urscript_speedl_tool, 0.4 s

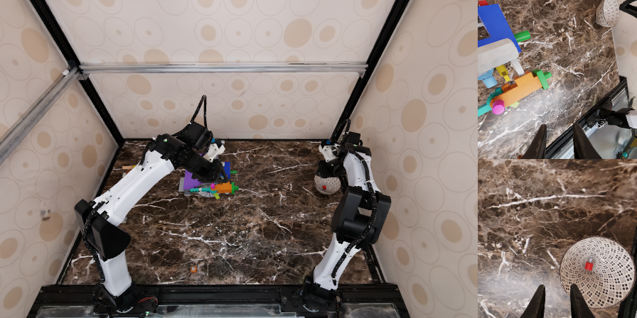R 348 750 546, -17 91 38, 98 11 17, 27. L -54 633 429, 57 82 9, 79 -51 -34, 27. Camera 888, 1 77 64, 100 -1 0

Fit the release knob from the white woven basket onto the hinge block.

speedl(in_tool([-0.004, 0.067, 0.089, -0.24, -0.17, 0.22]), a=5) # right
rq_move(182) # right
speedl(in_tool([0.000, 0.000, 0.000, 0.00, 0.00, 0.00]), a=5) # left
rq_move(183) # left
